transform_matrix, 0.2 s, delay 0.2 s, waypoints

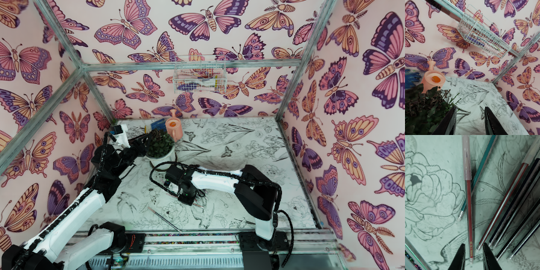R 173 17 57, 5 12 -99, 93 -36 0, 23. L 339 176 315, 88 -47 -4, -37 -75 54, 33. Camera -119 -64 864, 64 1 -77, -1 -100 -2
right matrix: 0.354 0.934 0.051 0.173 0.926 -0.358 0.124 0.017 0.134 0.004 -0.991 0.057; gripper: 0.023
left matrix: 0.281 -0.374 0.884 0.339 0.462 -0.755 -0.466 0.176 0.841 0.539 -0.039 0.315; gripper: 0.033

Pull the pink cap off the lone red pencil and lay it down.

right matrix: 0.337 0.941 0.039 0.169 0.937 -0.340 0.083 0.013 0.091 0.009 -0.996 0.048; gripper: 0.024
left matrix: 0.276 -0.371 0.887 0.340 0.464 -0.756 -0.461 0.177 0.842 0.538 -0.037 0.314; gripper: 0.032
